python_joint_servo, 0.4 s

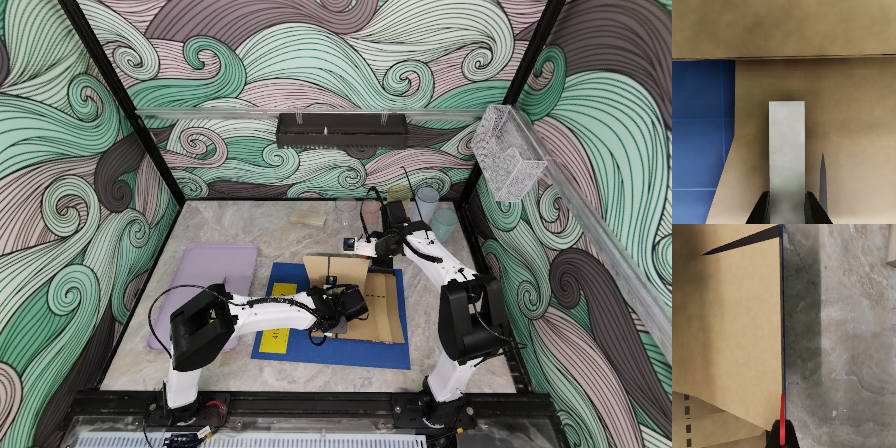R joints 14 99 75 -42 -18 -73, 380 -155 134, 31 40 -86, 95 -6 32, 2. L joints -64 116 79 -43 -20 -60, 224 -42 41, 39 -1 -92, -7 -100 -2, 19. Camera -127 -68 887, 65 1 -76, 1 -100 0
right.servo_j([0.251, 1.730, 1.312, -0.735, -0.316, -1.267])
right.gripper.move(0.002)
left.servo_j([-1.122, 2.016, 1.377, -0.753, -0.350, -1.039])
left.gripper.move(0.019)

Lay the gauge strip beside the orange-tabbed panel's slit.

right.gripper.move(0.000)
left.servo_j([-1.129, 2.032, 1.379, -0.724, -0.363, -1.064])
left.gripper.move(0.012)
